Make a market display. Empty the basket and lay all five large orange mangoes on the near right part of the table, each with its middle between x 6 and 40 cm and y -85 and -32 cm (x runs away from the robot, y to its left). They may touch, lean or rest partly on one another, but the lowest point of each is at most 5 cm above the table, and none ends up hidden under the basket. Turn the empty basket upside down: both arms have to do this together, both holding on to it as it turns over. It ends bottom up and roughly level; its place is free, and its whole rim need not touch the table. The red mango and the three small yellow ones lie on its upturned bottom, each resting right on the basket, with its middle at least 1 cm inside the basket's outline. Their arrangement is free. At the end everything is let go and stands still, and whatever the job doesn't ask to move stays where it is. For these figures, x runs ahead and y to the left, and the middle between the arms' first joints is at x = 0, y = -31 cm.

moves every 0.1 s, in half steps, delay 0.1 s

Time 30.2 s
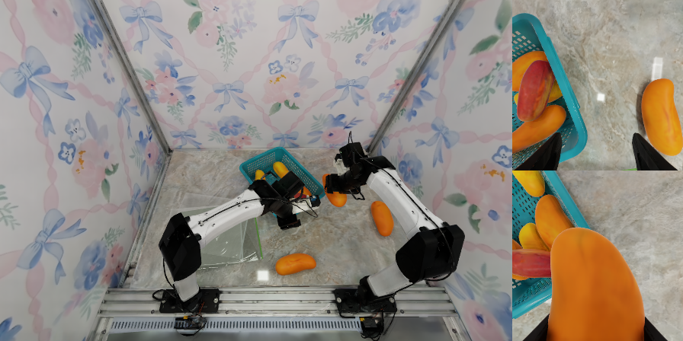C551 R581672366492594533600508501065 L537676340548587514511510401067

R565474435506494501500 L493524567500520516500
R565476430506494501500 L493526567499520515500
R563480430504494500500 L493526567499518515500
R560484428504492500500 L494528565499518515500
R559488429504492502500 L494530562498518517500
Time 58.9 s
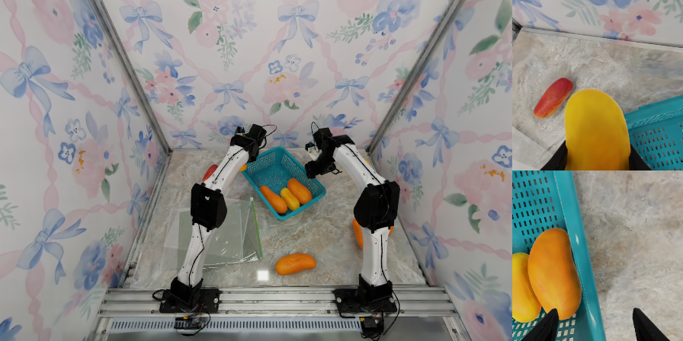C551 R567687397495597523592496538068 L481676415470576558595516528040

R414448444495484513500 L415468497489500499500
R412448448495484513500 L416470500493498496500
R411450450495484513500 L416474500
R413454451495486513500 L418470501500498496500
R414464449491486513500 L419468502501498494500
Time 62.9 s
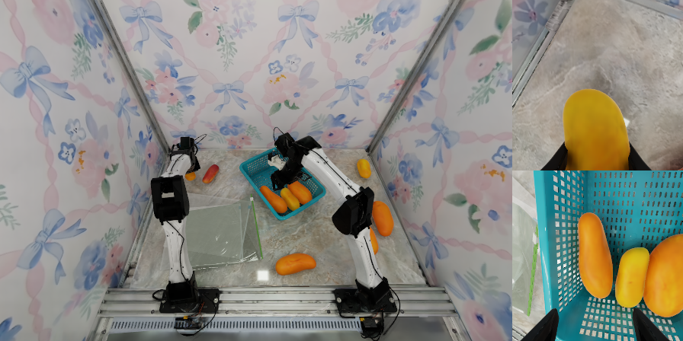C551 R528680377478597508580514558068 L415707422468584545588508547039

R500504500
R501504498
R503504499
R503504499
hold
hold
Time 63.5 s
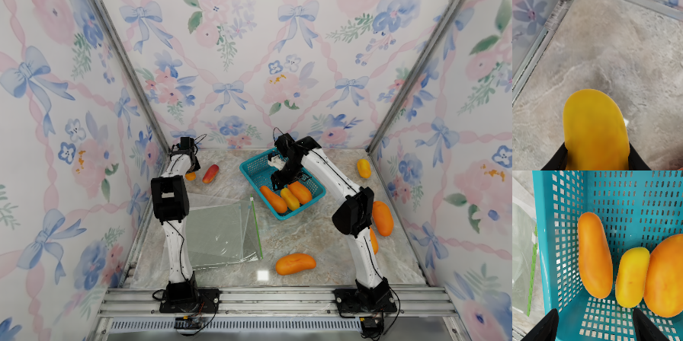C551 R528680377478597507580514558068 L415707422469584545588507547039

hold
R495530502500492500500 L497520501500498500500
R490558506499484502500 L497542501
R485580508498476504500 L499552502
R477578513502472508500 L499552502
R470578518503472511500 L498538504
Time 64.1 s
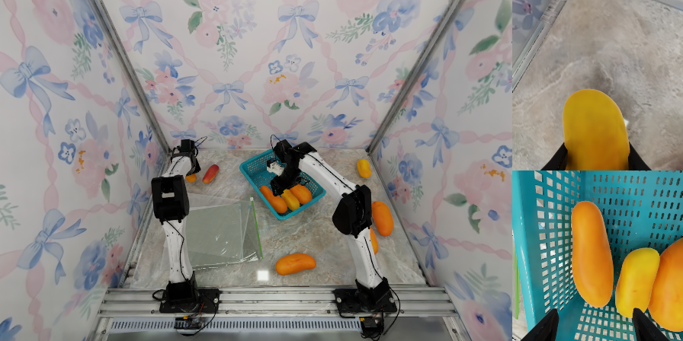C551 R528690377480598503577514562068 L415712421469584545587507548039

R470586518503472511500 L500520504
R466590516501478510500 L499508506
R467602510499486506500 L499508506
R471594507498490504500 L498508504500498500531
R475576505498494504500 L499508502497498501531
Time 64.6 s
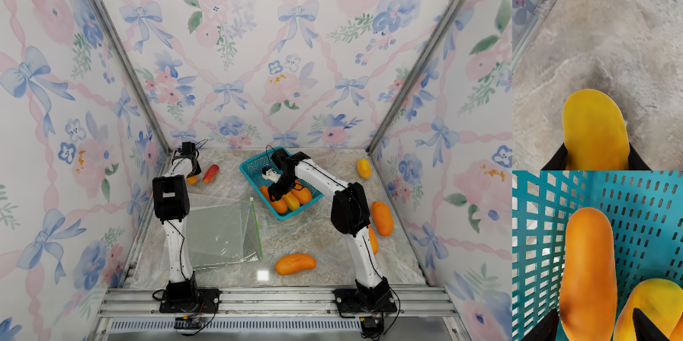C551 R525705379476597502570516570068 L415714422469584545587507548051

R478554506499494502500 L500506500497498501518
R485548503
R489542499496494498500 L498490504
R491532495496494498500 L498482504
R492530493496496498495 L504454500
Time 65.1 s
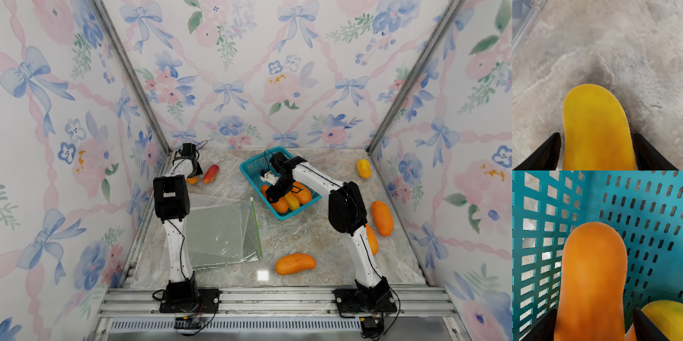C551 R523708380474596504569516570068 L415717421469584544587507549069

R493530492495496497495 L509426496
R494530490495494497491 L510422494
R496526491495496497491 L512398495
R498516492496496498491 L511376492505502503500
R499508493498498499491 L515358492507504504500
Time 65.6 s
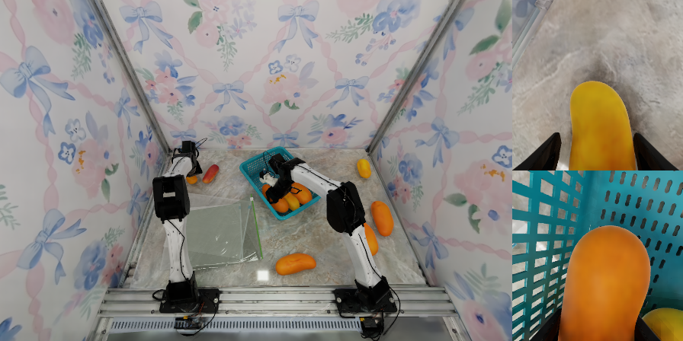C551 R522711380474597503569516571056 L415713420469586541587508549069

R499506493498498499491 L519352490510506503500
R501504494498498499491 L518382492508506502500
R500504496498500499491 L516418491505504503500
R500494496498500499495 L514446491
R500484496498500499495 L513458493
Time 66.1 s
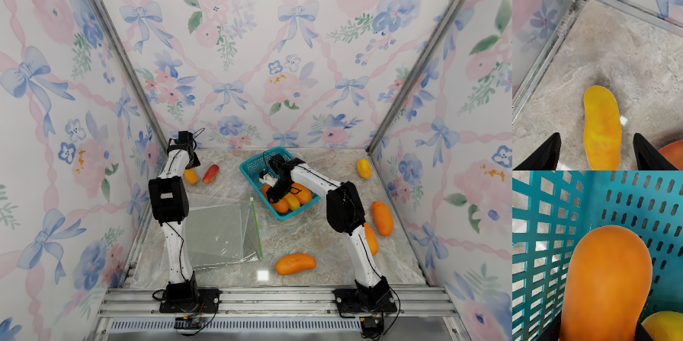C551 R522711380475597502568516572050 L416699420469585543587507549069

R502454496498500499495 L511456497
R504424502500500500506 L510454499
R504410505 L509456500505504503500
R506396510506500506500 L505458503505502503500
R511392508508502507500 L501468503
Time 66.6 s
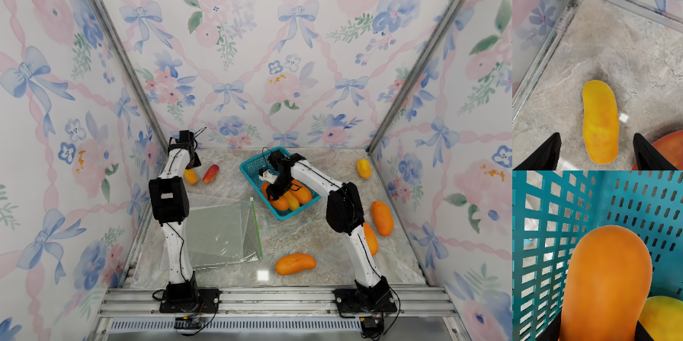C551 R522702380475597502567516572050 L418695419470585543588507548069

R515400506508502507500 L496486503
R515386510510504510500 L496506498
R514372512516504513500 L499514497
R513374514517504514500 L499514497
R517370507517508514500 L498512499
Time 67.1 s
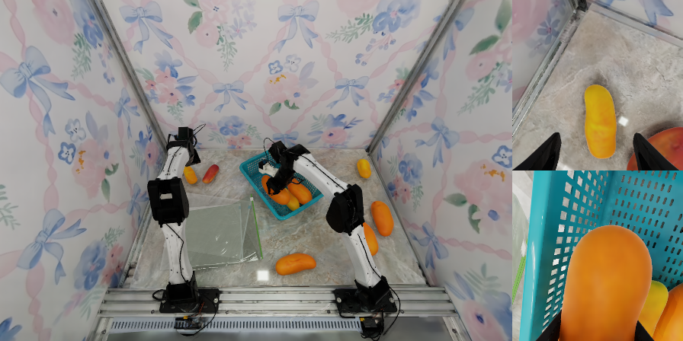C551 R522692380474596504567515573050 L417692419469584545588507548069

R520360504517514516500 L498512499
R540364485512520511500 L500512500
R559372471505524507500 L500512500
R578392451499526502500 L500512500
R589416444494528499500 L498510499
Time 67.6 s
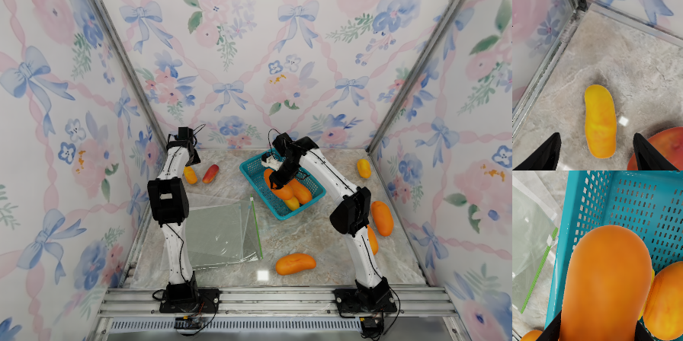C551 R525679378472596507569515571050 L417692419469584545588507547069

R590436442493528496500 L500510500
R587444445496528498500 L500510500
R585446448503528499500 L500510500
R583446452508526502500 L500510500
R580444457513526505500 L500510500
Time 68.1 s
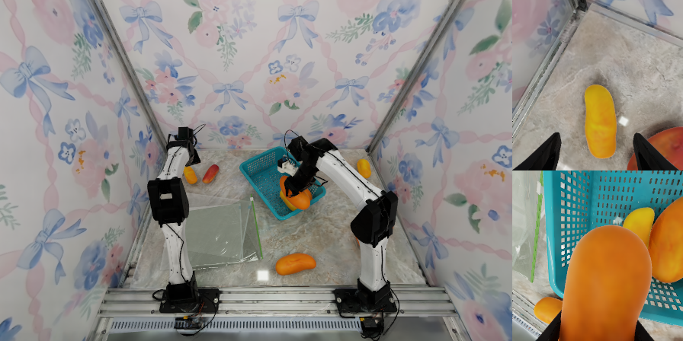C551 R541675362478598499578518559050 L417692419469584545588507547069

R578446460517526507500 L500510500
R575452461517526507500 L500508500
R575456461516526504500 L500506500
R575460461516528504500
R576462459516526504500
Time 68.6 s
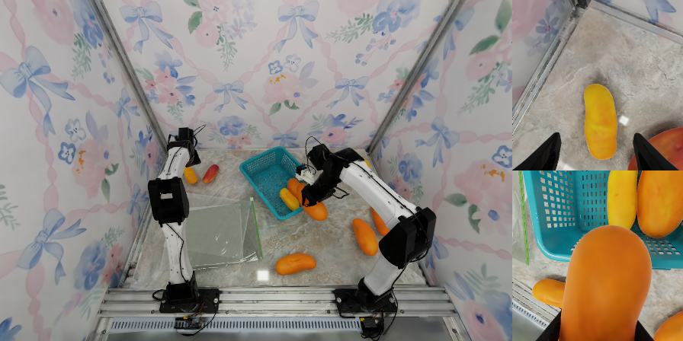C551 R555673351478598502585518550050 L417693419469584544588508547069

R577466458514526503500
R576466457514526503500
R575472454514526503500
R576476452512526502500
R575480450512524502500
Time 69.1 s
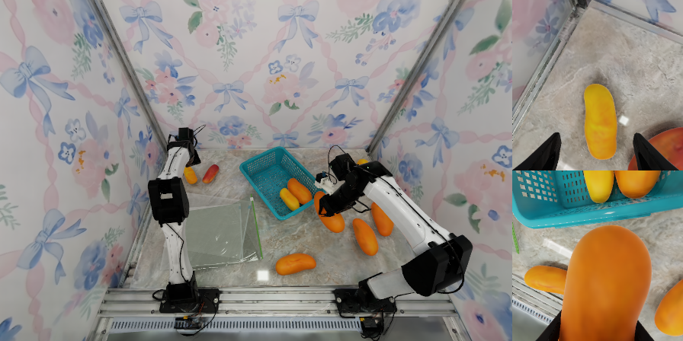C551 R567672341478597506590518541050 L417693419469584544588508547069

R575484450512524502500
R572494446511522501500
R572498443509520500500
R568508446509518500500
R565514447509516500500
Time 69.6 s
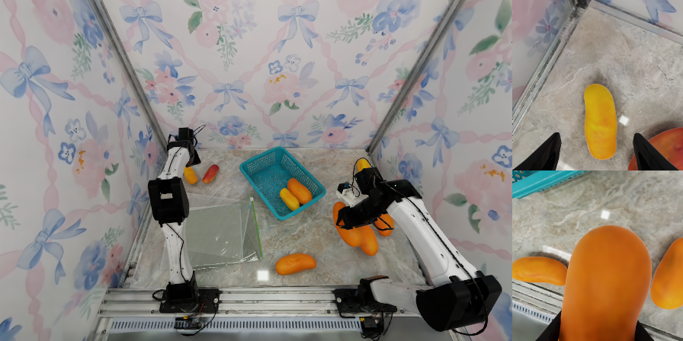C551 R583675329480597511595517526050 L417693419469584544588508547069

R556530451508516502500
R546538457510514503500
R530550473512512502500
R519558490515512501500
R510556507516514500500
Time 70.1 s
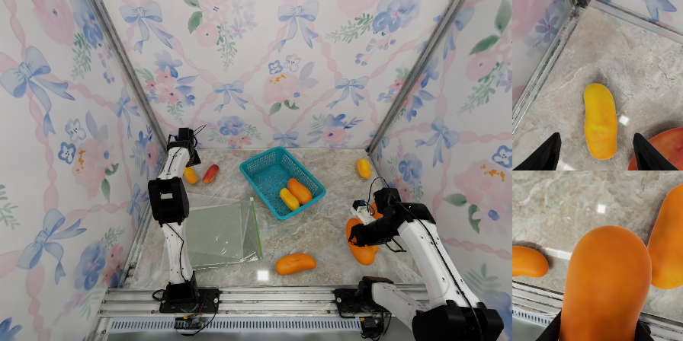C551 R592685319481598509597517516050 L417693419469584544588508547069

R506548519518514501500
R506536526518516501500
R507514529521516500500
R506508526518516501500
R507504524518514501500
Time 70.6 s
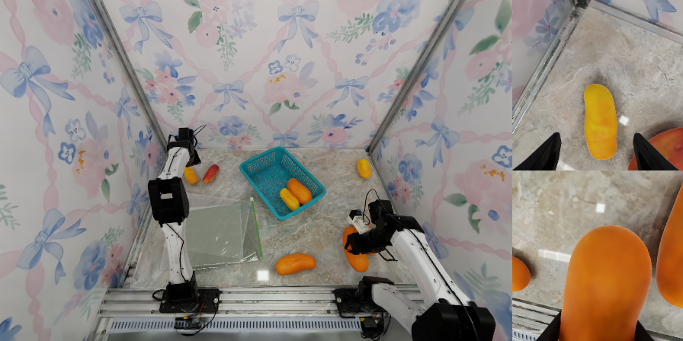C551 R592697318482598511598517513050 L417693419469584544588508547069

R506508519513514500500
R505506516513514500500
R507502517513514500500
R507502517513514500500
R507502517514512499500
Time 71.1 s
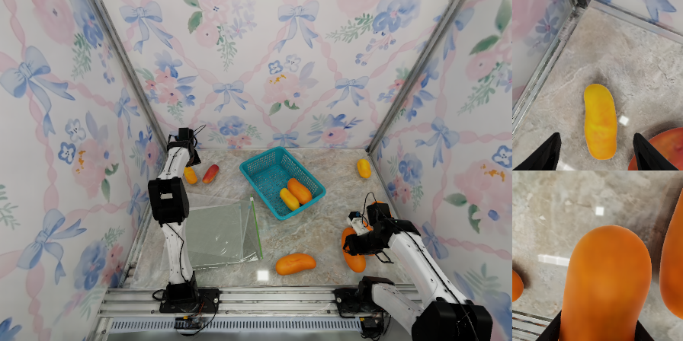C551 R592702318482598512598517510050 L417693419469584544588508547069

R505502516514512499500
R507496517513512498500
R507488517512510499500
R507484517512508499500
R508484515512508499500
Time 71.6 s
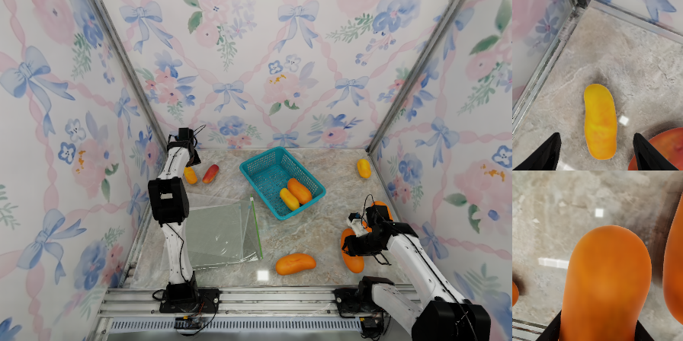C551 R592704319482597514598517507050 L417693419469584544588508547069

R506484515510508499500
R506484515510508499500
R507486513510506499500
R508488511508506498500
R504492509505504498500
R503494506
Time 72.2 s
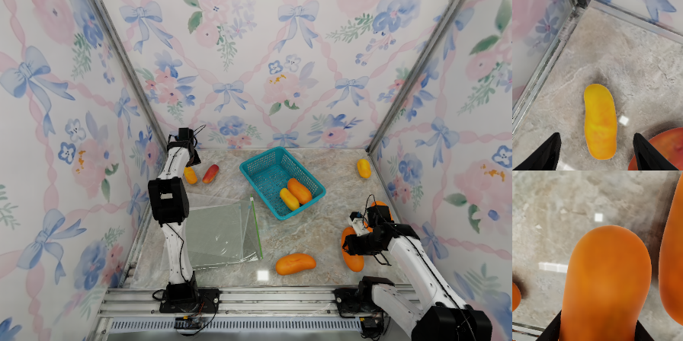C551 R592703320483597518598517505050 L417693419469584544588508547069

R503496506
R503496504
R503496504
R501496503
hold
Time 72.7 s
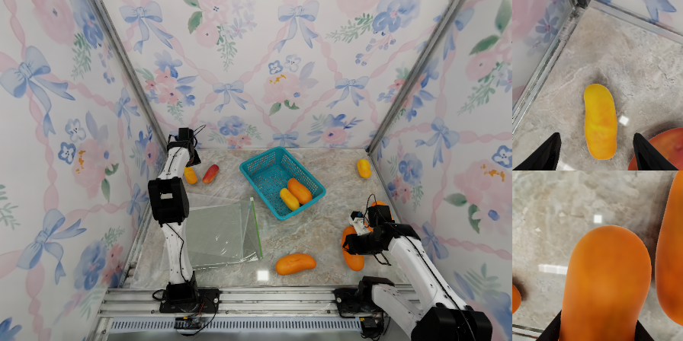C551 R592703320483597519599516505050 L417693419469584544588508547069

hold
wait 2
R498524499500502500500
R497548496
R497558496
R498558492
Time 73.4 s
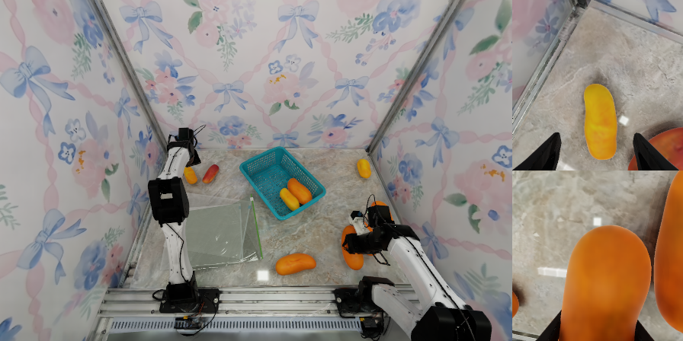C551 R593705321483597520599516504050 L417693419469584544588508547069

R499538497
R498524499
R497518496
R498518492
R498518487495502502530
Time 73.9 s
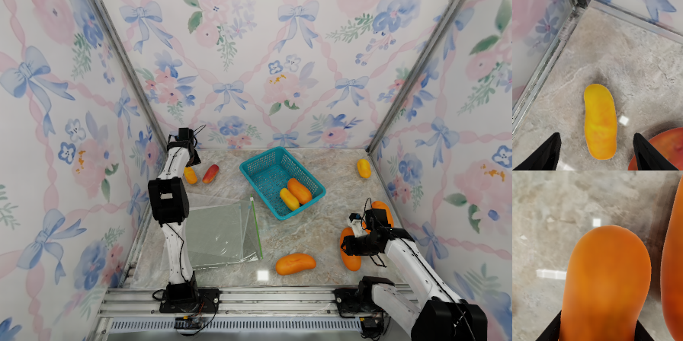C551 R593709322484596522599516504050 L417693419469584544588508547069

R497518485493502501530
R498514487495502502518
R498506492
R497498496
R498494499
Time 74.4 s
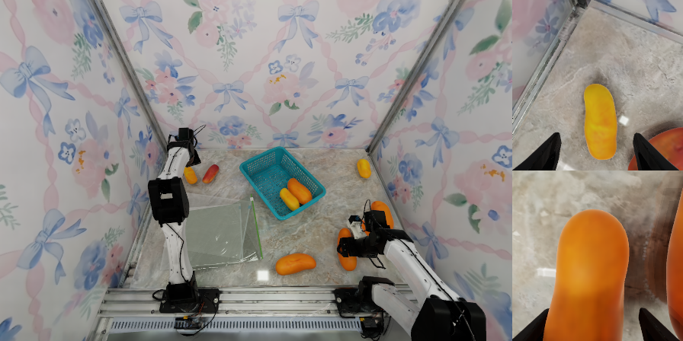C551 R593711320484597520599516502079 L417693419469584544588508547069

R505456496
R512418495
R514388496501496498500
R511380497502492496500
R503394481496486495500
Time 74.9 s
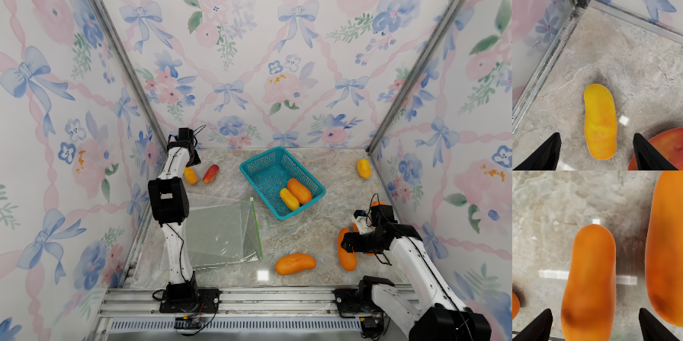C551 R595697323485596523599515502079 L417693419469584544588508547069

R503406474491486495500
R498410478492484493500
R495412484493484492500
R481422501493484492500
R467430514493484492500
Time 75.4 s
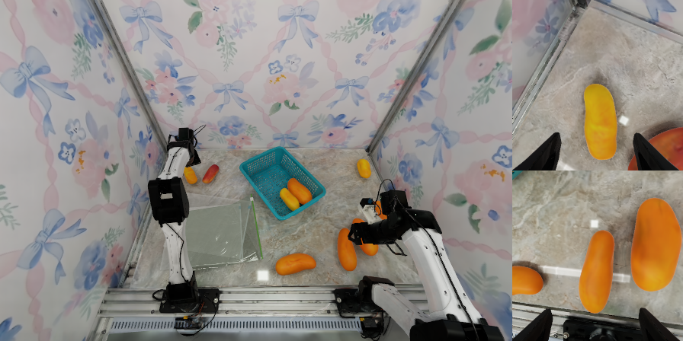C551 R594679323487597522599512509079 L417693419469584544588508547069

R455446528493486492495
R451456540496492491495
R452466547499494490491
R451472553500496491491
R450476559503498490491
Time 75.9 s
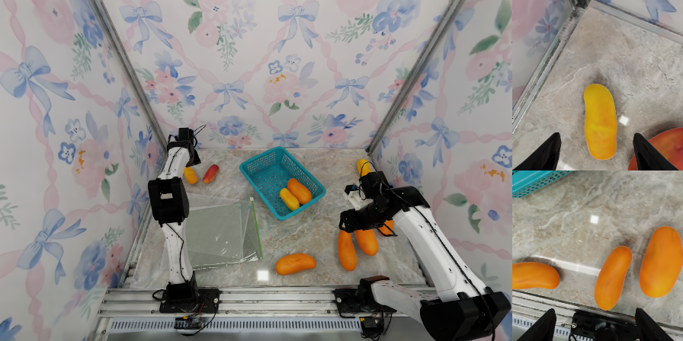C551 R582672331488598516597508521068 L417693419469584544588508547069

R449478565505496491493
R447480569507496492495
R446482571507496492500
R444484570507494492500
R443486572508492493500
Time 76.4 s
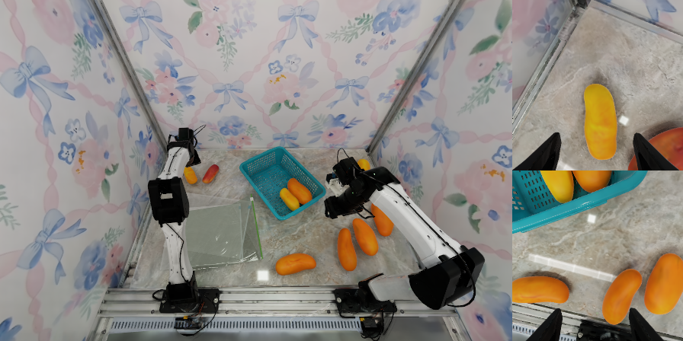C551 R572671342492599515596503526061 L417693419469584544588508547069

R444490570508492493500
R444492570507492492500
R442494569507492492500
R442496569505492491500
R444500565505490491500
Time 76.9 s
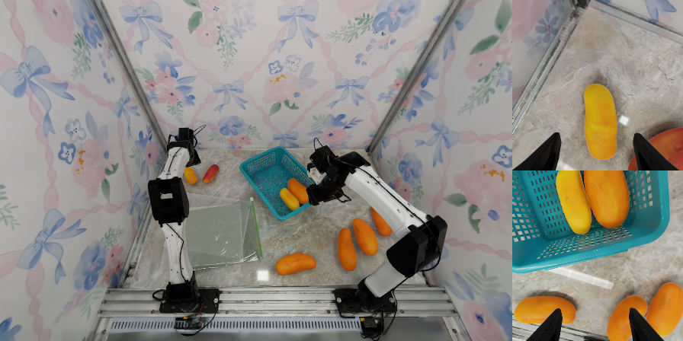C551 R559671356495599516595499533061 L417693419469584544588508547069

R445502564503490490500
R448508558503490490500
R449512557501488489500
R469508536500492491500
R473510533500492491500
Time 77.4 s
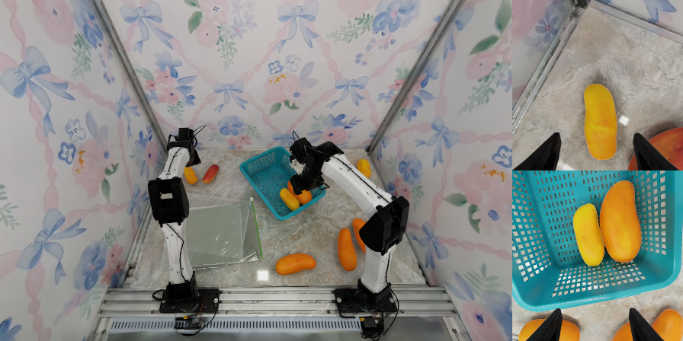C551 R546674370498598518592495538061 L417693419469584544588508547069

R479512527501490489500
R471512532501490489500
R480512521500490491500
R485514515498490492500
R492512511499492493500
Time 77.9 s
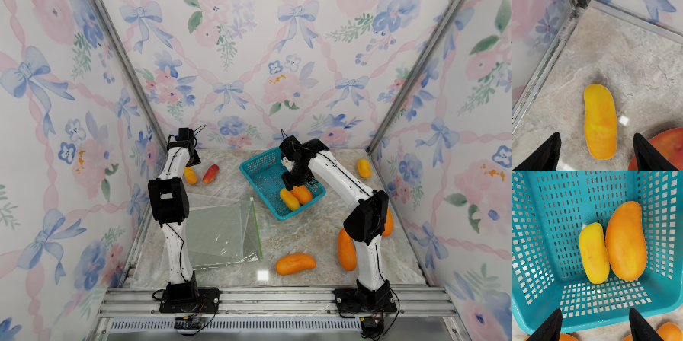C551 R541677375500598518591492540061 L417693419469584544588508547069

R490510515501492494500
R490512515501492494500
R488510514501490494500
R488510514501492494500
R489510512501492494500
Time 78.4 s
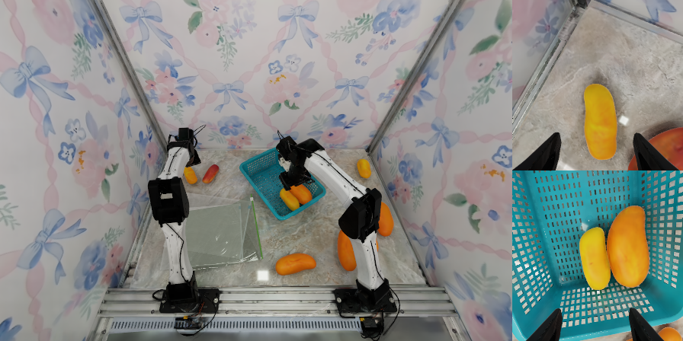C551 R540680377501598518590491542061 L417693419469584544588508547069

R490510510501492494500
R494506506500492496500
R498502504500492496500
R498498504500494496500
R499498502500494496500
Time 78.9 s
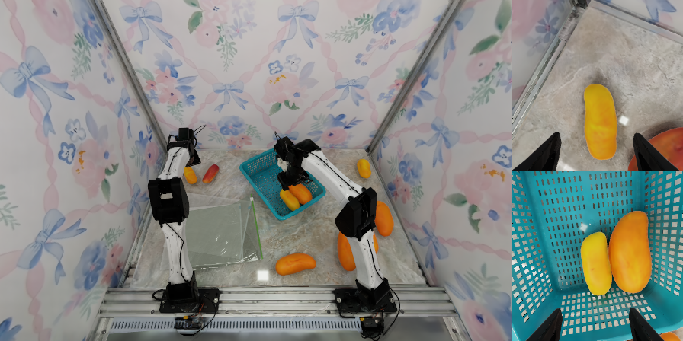C551 R538681379502598518590490543061 L417693419469584544588508547069

R499500502500494496500
R500502500500494496500
R500502500500496496500
hold
hold
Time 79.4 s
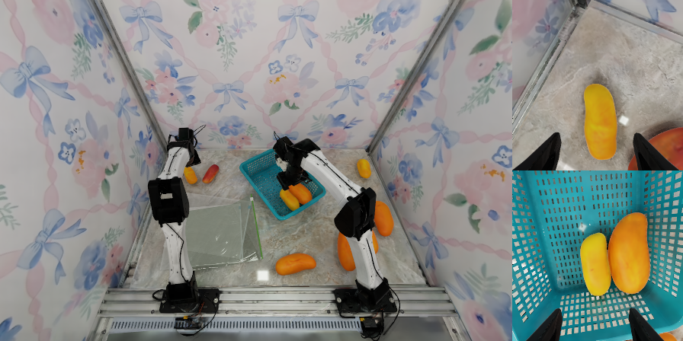C551 R538681379503598518589489545061 L417693419469584544588508547069

hold
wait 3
R502524501496498498500
R502550501491496495500
R504580502486496492500
R506602501482494490500
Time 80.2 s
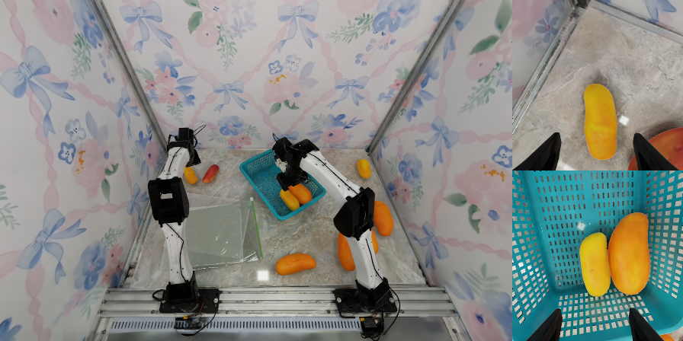C551 R538683379504598517588488547061 L417693419469584544588508547069

R506596501484496491500
R507592504488496493500
R505588507491496495500
R508582507492498498500
R510580507494498499500
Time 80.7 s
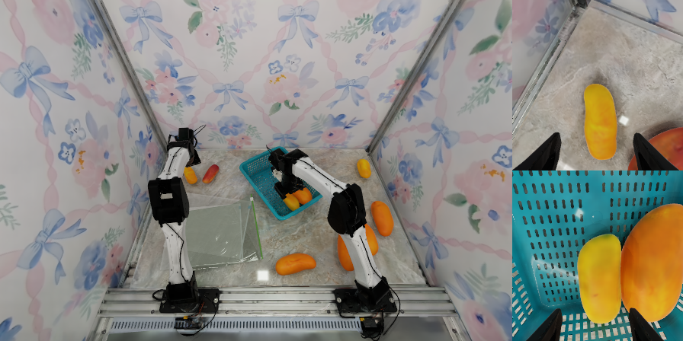C551 R538702379510599508585487551061 L417693419469584544588508547069

R511576506
R511562508
R511552508
R506538506
R504532502
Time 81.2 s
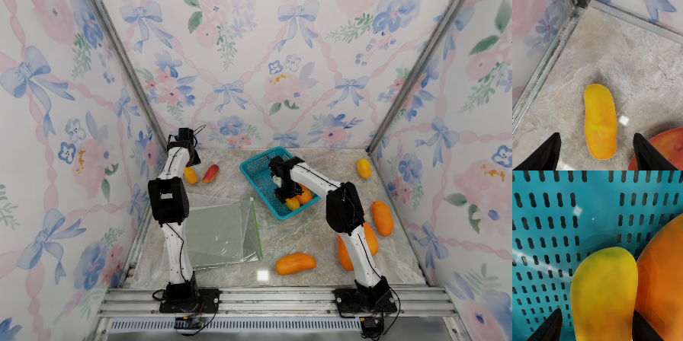C551 R539711380511599508584486552061 L417693419469584544588508547069

R505526498
R506522497
R507520495496502500495
R508516493496502500495
R508516493496502500491
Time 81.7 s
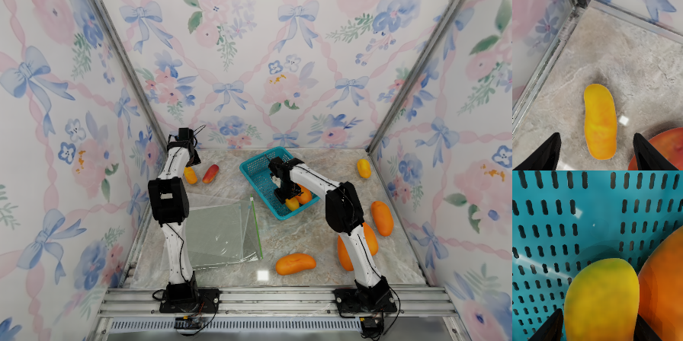C551 R539713381510599509584486552058 L417693419469584544588508547069

R510514494496502500491
R507512495496502500491
R506506497497502501491
R505504496497502501491
R504502497497502501491
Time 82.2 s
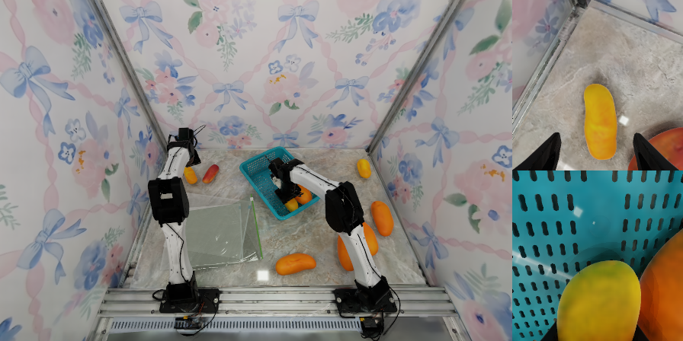C551 R539714380510599508584487552043 L417693419469584544588508547069

R504490497497502501491
R504480497498502499495
R502440501504500502495
R498402504509500505495
R493368508516500509506
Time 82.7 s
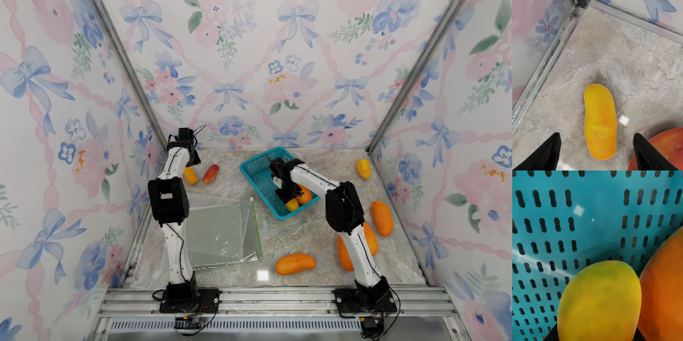C551 R540713380510599507585488552042 L417693419469584544588508547069

R489340512521500511500
R491360509521500511500
R491354509523500512500
R495356502521502511500
R495354504523504512500
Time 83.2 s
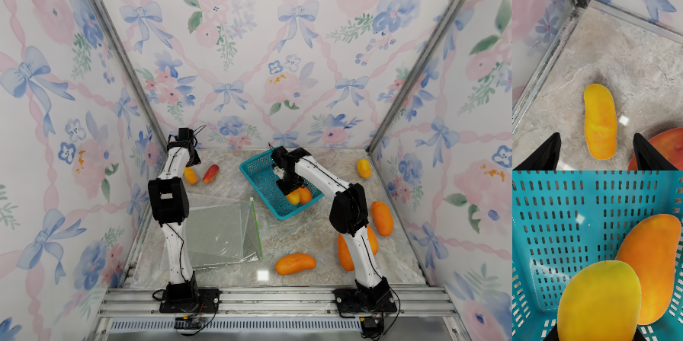C551 R539696382506599513585488551042 L417693419469584544588508547069

R499352502525508513500
R529374497520510509500
R556390498517512507500
R582410503514514503500
R594424507512514502500
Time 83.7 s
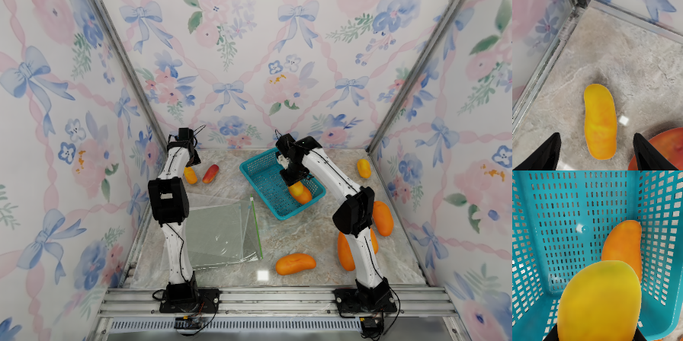C551 R542680383503598519587488547042 L417693419469584544588508547069

R595442506509512500500
R590452506506508497500
R584454504505506496500
R584454504504506497500
R588454502504506497500
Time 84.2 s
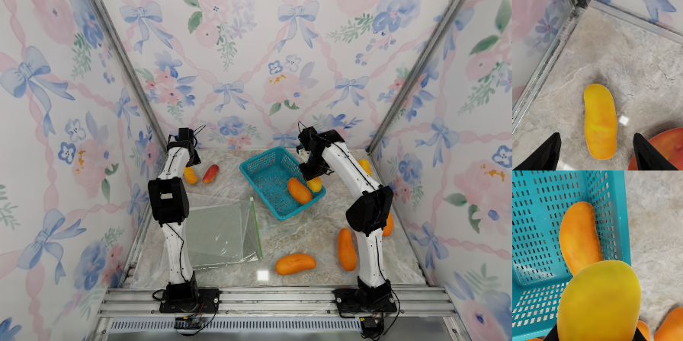C551 R561677386506598517592488538042 L417693419469584544588508547069

R587452504504506497500
R587452504508504498500
R584452504510504499500
R581452505513504498500
R581452505513504498500
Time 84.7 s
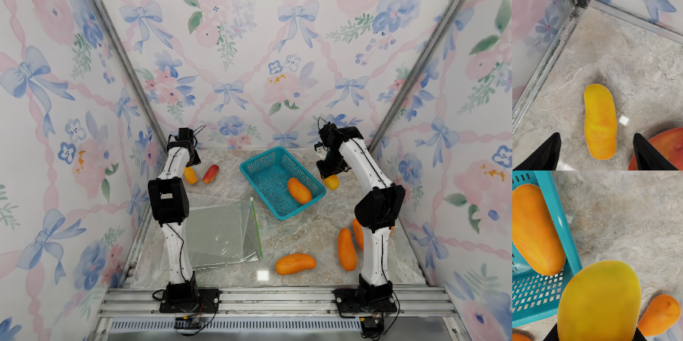C551 R580677387510599512594487531042 L417693419469584544588508547069

R583454506513504498500
R583456506513504498500
R583456506513504498500
R582456508513504498500
R580456511515504497500
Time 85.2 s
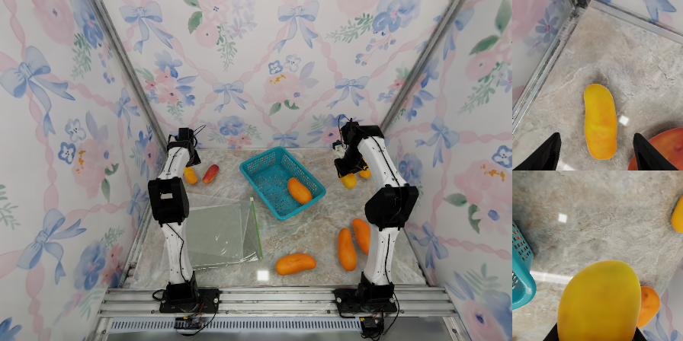C551 R600676388512599510596486524042 L417693419469584544588508547069

R581456514518504496500
R582460517518504496500
R580462520521504495500
R581466523519504494500
R582474526516504495500
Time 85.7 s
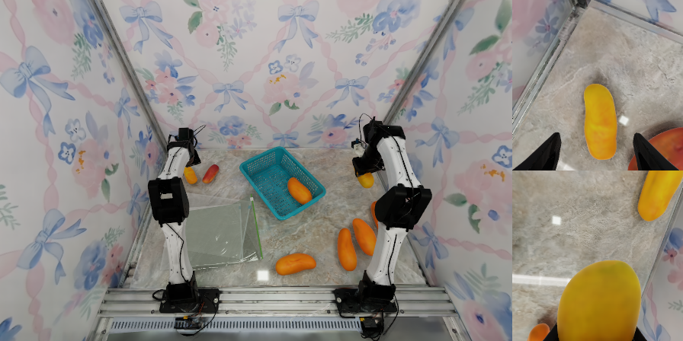C551 R616675389514598512597484518042 L417693419469584544588508547069

R581480528515504494500
R579500527512504495500
R576516523509504496500
R573520526509504496500
R562534524504506497500
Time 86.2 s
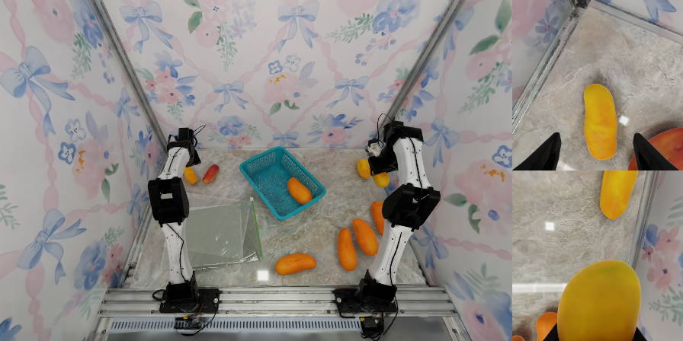C551 R634677390517598514598482511042 L417693419469584544588508547069

R553550524500506500500
R535560523497506501500
R523562521496506503500
R510556519496506503500
R502554517496506503500
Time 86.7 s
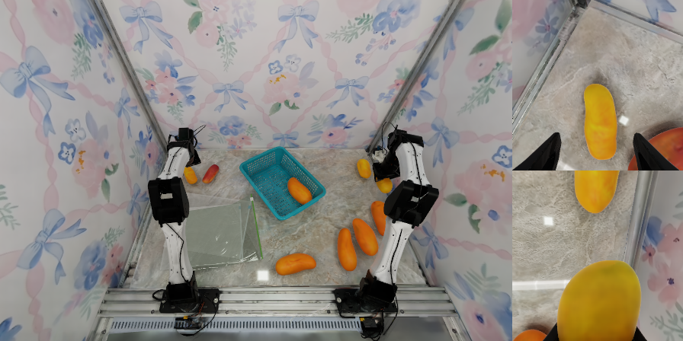C551 R643691391515599506599484507042 L417693419469584544588508547069

R500546513496508503500
R499526511502508501500
R499520511502508501500
R499516511502506501500
R500514513503506499500
